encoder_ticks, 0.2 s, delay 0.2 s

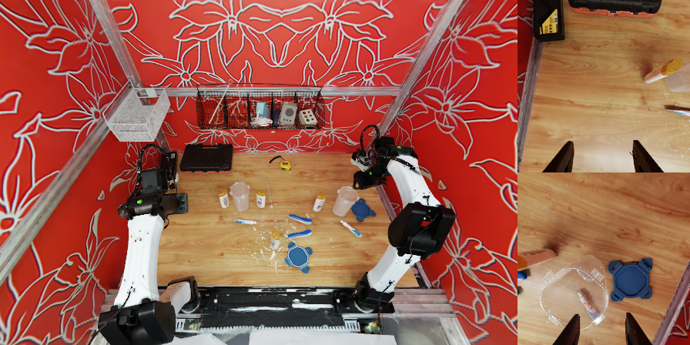R joints -9 104 100 -73 -6 -26, 383 -350 185, 24 7 -97, 29 -96 0, 41. L joints 11 63 66 -60 3 6, 272 351 229, 55 6 -83, 9 -100 -1, 51. Camera -128 62 873, 65 0 -76, 0 -100 0
1944,3233,3184,1213,1977,1752,41,2174,2766,2800,1366,2088,2114,51

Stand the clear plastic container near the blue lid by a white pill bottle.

1944,3233,3158,1242,1980,1755,42,2174,2766,2800,1366,2088,2114,52
